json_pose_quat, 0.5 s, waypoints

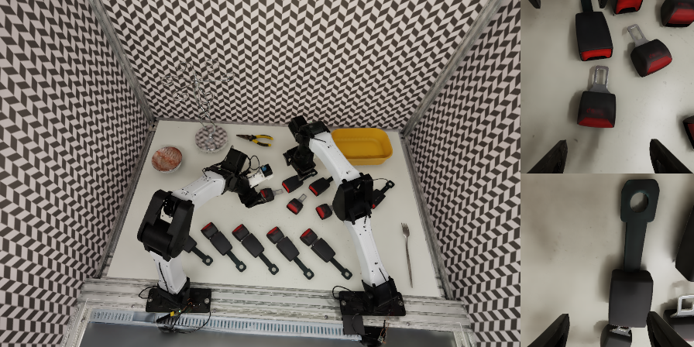R 457 -79 64, 1 15 -99, -83 -55 -10, 72. L 354 58 74, 17 -59 -79, -92 -38 9, 72. Camera -117 49 971, 53 0 -85, 1 -100 0
{"right": {"position": [0.457, -0.079, 0.064], "rotation": [0.072, -0.880, 0.469, 0.030], "gripper": 0.072}, "left": {"position": [0.354, 0.058, 0.074], "rotation": [0.213, 0.795, -0.513, 0.243], "gripper": 0.072}}

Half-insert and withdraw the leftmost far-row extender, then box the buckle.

{"right": {"position": [0.434, -0.083, 0.059], "rotation": [0.040, -0.879, 0.469, 0.070]}, "left": {"position": [0.373, 0.034, 0.065], "rotation": [0.224, 0.746, -0.554, 0.295]}}
